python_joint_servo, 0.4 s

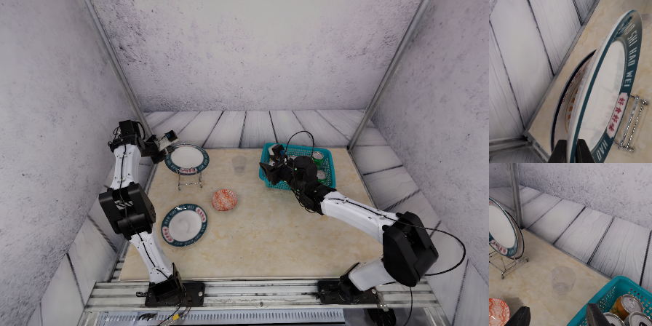R joints 33 85 56 19 -5 -6, 395 -33 285, 79 59 -17, 61 -78 9, 44. L joints 19 115 112 -51 39 76, 506 376 249, 64 -44 -63, -76 -47 -45, 6. Camera -139 55 875, 67 0 -75, -1 -100 -1
right.servo_j([0.585, 1.482, 0.972, 0.333, -0.080, -0.109])
right.gripper.move(0.044)
left.servo_j([0.339, 2.008, 1.951, -0.894, 0.675, 1.333])
left.gripper.move(0.006)

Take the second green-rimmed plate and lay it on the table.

right.servo_j([0.595, 1.490, 0.990, 0.327, -0.086, -0.117])
left.servo_j([0.263, 2.023, 2.254, -1.106, 0.656, 1.245])
left.gripper.move(0.000)
